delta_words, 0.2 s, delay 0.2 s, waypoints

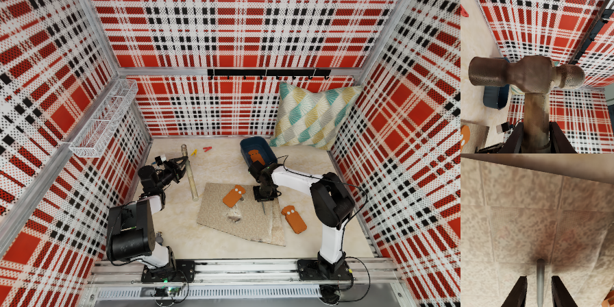R 166 849 419, 0 100 3, 99 0 10, 23. L -190 663 515, 63 3 78, -2 -100 6, 22. Camera 884, 1 76 64, 100 -1 0

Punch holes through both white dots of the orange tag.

R down 11 near 6 tipnear 2 close 1 L right 0 tipaway 0 close 22
